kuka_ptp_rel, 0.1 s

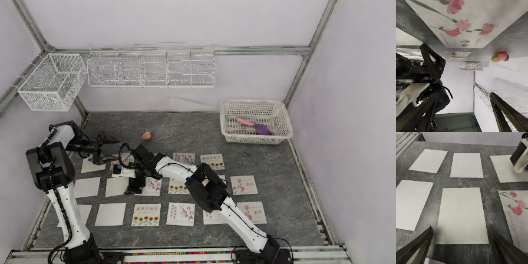R joints 52 149 121 -25 -34 -35, 304 245 18, -13 74 -66, 99 16 -2, 91. L joints 19 136 110 -86 63 -66, 425 297 104, 12 -90 -42, 99 14 -2, 91. Camera -109 -56 883, 63 -2 -78, -2 -100 1

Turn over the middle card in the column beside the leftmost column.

R: PTP_REL {A1 0.00, A2 0.04, A3 -0.02, A4 0.09, A5 0.00, A6 -0.01}
R: GRIP(91.8)
L: GRIP(91.6)
